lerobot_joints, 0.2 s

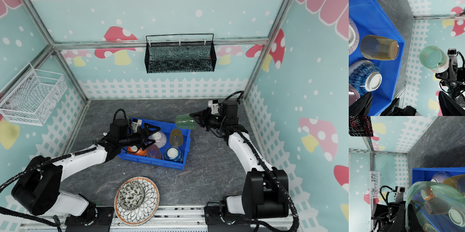R joints 2 79 56 -5 -50 61, 373 -160 266, 54 79 -30, -6 -32 -95, 4. L joints -30 85 44 16 33 -75, 316 21 186, 39 -84 -36, 14 -34 93, 92. Camera -129 -76 880, 63 0 -77, -1 -100 -1
{"right_j1.pos": 1.7, "right_j2.pos": 78.6, "right_j3.pos": 55.7, "right_j4.pos": -4.5, "right_j5.pos": -50.3, "right_j6.pos": 60.8, "right_grip.pos": 5, "left_j1.pos": -29.6, "left_j2.pos": 84.7, "left_j3.pos": 43.7, "left_j4.pos": 16.2, "left_j5.pos": 33.3, "left_j6.pos": -74.8, "left_grip.pos": 98}

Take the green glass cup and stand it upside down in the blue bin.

{"right_j1.pos": 3.6, "right_j2.pos": 76.3, "right_j3.pos": 50.4, "right_j4.pos": 9.8, "right_j5.pos": -55.7, "right_j6.pos": 70.3, "right_grip.pos": 0, "left_j1.pos": -27.3, "left_j2.pos": 83.0, "left_j3.pos": 41.9, "left_j4.pos": 30.5, "left_j5.pos": 36.7, "left_j6.pos": -80.6, "left_grip.pos": 98}
